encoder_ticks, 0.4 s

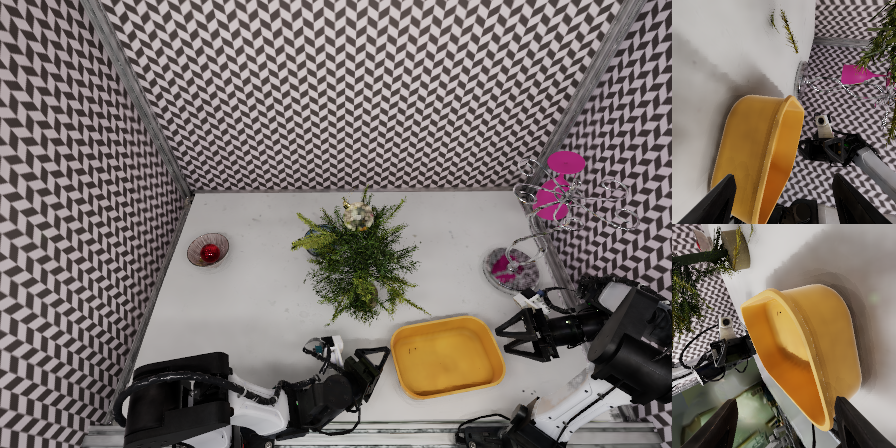R joints -39 101 57 -91 -43 -46, 188 -307 103, 2 86 -51, -20 -49 -85, 69. L joints -78 86 16 51 -26 -104, 148 -27 91, 61 -73 -31, 27 -18 95, 69. Camera -95 52 881, 62 2 -78, 0 -100 -2
1608,3199,2693,1017,1556,1530,69,1161,3030,2229,2627,1749,867,69

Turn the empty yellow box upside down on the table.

1651,3176,2609,1185,1526,1584,62,1154,3172,2274,2735,1741,861,61
